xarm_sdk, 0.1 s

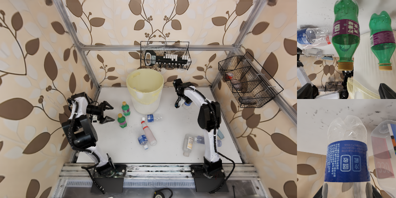R 485 -263 132, 33 -57 -75, 87 50 0, 49. L 307 307 190, 18 -73 -66, 97 24 0, 92. Camera -132 56 891, 63 1 -78, 0 -100 -1
right.set_servo_cartesian([484.6, -263.4, 132.5, 179.9, 41.3, 119.7])
right.set_gripper_position(451)
left.set_servo_cartesian([307.1, 307.0, 190.4, -179.6, 48.8, 104.3])
left.set_gripper_position(835)

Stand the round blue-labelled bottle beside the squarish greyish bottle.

right.set_servo_cartesian([483.2, -260.6, 108.2, 179.9, 42.1, 119.7])
right.set_gripper_position(428)
left.set_servo_cartesian([306.9, 306.9, 190.5, -179.4, 48.9, 104.5])
left.set_gripper_position(847)
